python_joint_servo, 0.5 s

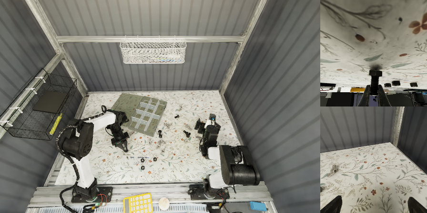R joints -3 84 16 53 11 5, 370 -353 110, 94 -24 -26, -25 -97 -4, 94. L joints -19 112 73 -72 22 -42, 230 160 38, -44 -26 -86, 46 -89 3, 12. Camera -124 -50 874, 63 -1 -77, -2 -100 -1
right.servo_j([-0.060, 1.465, 0.285, 0.923, 0.194, 0.083])
right.gripper.move(0.094)
left.servo_j([-0.323, 1.950, 1.274, -1.261, 0.392, -0.725])
left.gripper.move(0.012)

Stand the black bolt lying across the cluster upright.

left.servo_j([-0.326, 1.959, 1.267, -1.287, 0.386, -0.722])
left.gripper.move(0.000)
